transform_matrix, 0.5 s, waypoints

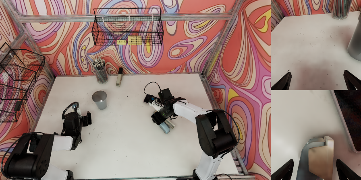R 361 -154 29, 25 22 -94, 65 -76 0, 77. L 373 317 59, 88 17 -44, 14 -98 -10, 92. Camera -103 -13 864, 63 0 -78, -1 -100 -1
right matrix: 0.717 0.650 0.252 0.361 0.613 -0.760 0.217 -0.154 0.332 -0.001 -0.943 0.029; gripper: 0.077
left matrix: 0.454 0.140 0.880 0.373 -0.030 -0.985 0.172 0.317 0.890 -0.105 -0.443 0.059; gripper: 0.092

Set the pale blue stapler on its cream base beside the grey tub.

right matrix: 0.713 0.657 0.246 0.361 0.621 -0.754 0.215 -0.154 0.327 -0.001 -0.945 0.029; gripper: 0.037
left matrix: 0.460 0.124 0.879 0.372 -0.024 -0.988 0.152 0.314 0.888 -0.090 -0.451 0.060; gripper: 0.068
